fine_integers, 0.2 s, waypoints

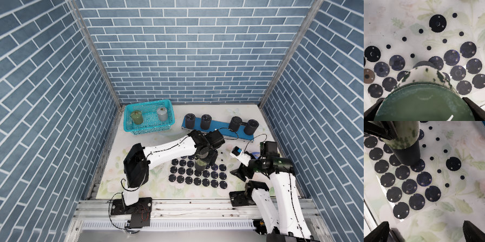R 128 -238 148, 37 47 -80, 79 -62 0, 86. L 191 -74 155, 26 -17 -95, -57 -82 -1, 89. Camera -154 53 883, 63 -3 -78, -6 -100 -1
12778,-23810,14809,-24654,-11940,-8243,8574,19141,-7354,15532,28847,-9043,4672,8883

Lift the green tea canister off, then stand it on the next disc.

12682,-23813,14814,-24682,-11923,-8177,8654,19029,-7343,15539,28812,-9075,4507,8980
